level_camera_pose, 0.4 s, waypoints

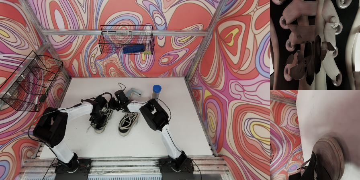R -209 823 517, -80 53 27, 54 84 -7, 3. L -246 849 379, 1 100 0, 97 -1 -25, 39. Camera 873, 0 78 63, 100 0 0
R448706379420553527554584493003 L439712345501600500597499475039

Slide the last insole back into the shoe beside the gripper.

R450713377424561523559579487003 L438695345504599514597500477030
